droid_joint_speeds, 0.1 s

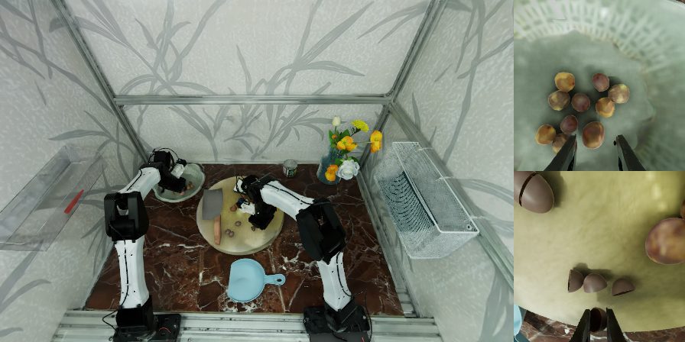R joints 34 119 94 -67 -2 -20, 316 -83 76, -4 1 -100, 81 -59 -4, 17. L joints 2 137 114 -45 8 20, 549 293 51, 37 -15 -92, -36 -93 1, 37. Camera -112 -62 888, 67 -1 -75, -3 -100 -2

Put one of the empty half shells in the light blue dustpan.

[0.13, -0.14, 0.05, -0.14, -0.02, 0.12, 0.86, 0.00, -0.11, 0.40, -0.51, 0.00, 0.00, 0.62]
